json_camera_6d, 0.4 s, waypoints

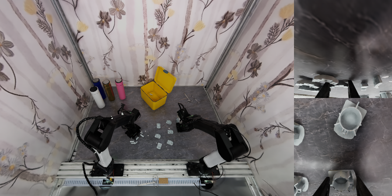R 262 246 936, -3 46 89, 99 -8 8, 41. L -80 295 896, 24 77 59, 69 -56 46, 28. Camera 897, 1 -63 -77
{"right": {"position": [0.262, 0.246, 0.936], "rotation": [-0.104, -0.886, 0.451, 0.994, -0.076, 0.078], "gripper": 0.041}, "left": {"position": [-0.080, 0.295, 0.896], "rotation": [-0.682, -0.293, 0.670, 0.690, -0.563, 0.455], "gripper": 0.028}}

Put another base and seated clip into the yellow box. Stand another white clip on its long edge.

{"right": {"position": [0.248, 0.201, 0.911], "rotation": [-0.134, -0.909, 0.394, 0.990, -0.104, 0.097], "gripper": 0.036}, "left": {"position": [-0.079, 0.270, 0.873], "rotation": [-0.614, -0.393, 0.685, 0.761, -0.526, 0.380], "gripper": 0.023}}
